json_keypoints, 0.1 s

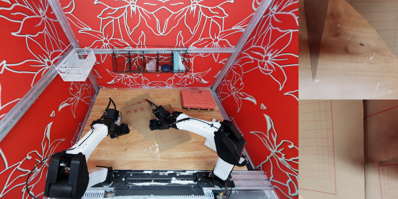R 300 23 74, 27 34 -90, 22 -93 -29, 76. L 259 245 64, 25 -23 -94, 19 -94 28, 77. Camera -59 63 787, 65 1 -76, 0 -100 -1
{"right": {"points": [267.0, -18.0, 181.4, 289.5, 68.0, 87.5, 310.2, -21.7, 59.6]}, "left": {"points": [228.7, 272.7, 176.9, 268.3, 199.2, 77.9, 249.7, 290.6, 50.4]}}

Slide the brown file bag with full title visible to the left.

{"right": {"points": [266.9, -8.9, 179.7, 284.7, 77.1, 84.8, 304.9, -12.3, 56.2]}, "left": {"points": [227.9, 270.0, 180.6, 262.2, 194.5, 81.5, 242.4, 284.0, 52.9]}}
